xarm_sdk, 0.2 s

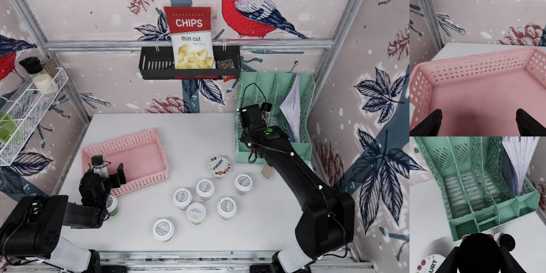R 414 -257 242, 67 -30 -68, -41 -91 0, 42. L 370 325 102, 95 12 -28, 12 -99 -3, 85. Camera -124 -59 875, 64 0 -76, 0 -100 -1
right.set_servo_cartesian([414.0, -256.6, 242.2, 179.9, -47.2, -24.1])
right.set_gripper_position(414)
left.set_servo_cartesian([370.0, 325.2, 101.9, -174.5, -73.7, 1.7])
left.set_gripper_position(850)

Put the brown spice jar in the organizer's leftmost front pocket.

right.set_servo_cartesian([467.2, -241.2, 225.5, 180.0, -47.6, -7.6])
right.set_gripper_position(378)
left.set_servo_cartesian([370.1, 325.2, 102.0, -174.5, -73.7, 1.7])
